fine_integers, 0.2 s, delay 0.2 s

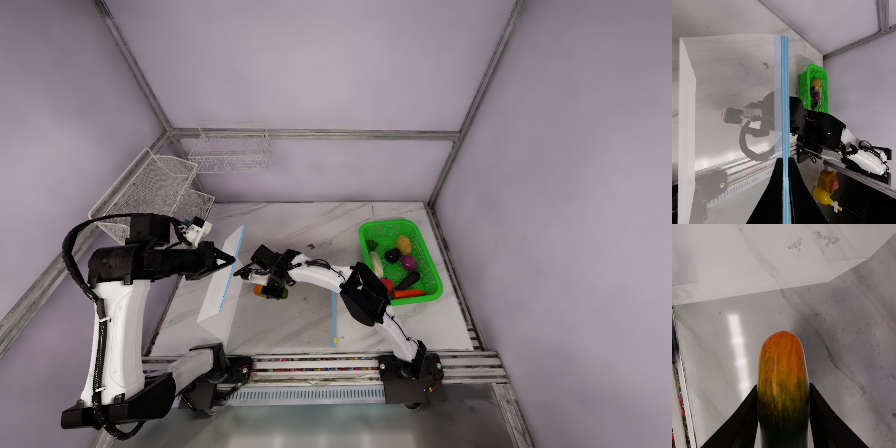R 236 167 85, 3 41 -91, 99 -14 -3, 44. L 205 219 351, 41 -60 -68, 2 -75 67, 3. Camera -122 -47 911, 63 -3 -78, -2 -100 2
23595,16734,8487,-21314,-18378,-4307,4447,20489,21886,35059,23712,2178,5053,286

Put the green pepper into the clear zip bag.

22419,20075,6588,-19731,-19664,-4389,3380,20283,21785,35195,23702,2088,5134,0
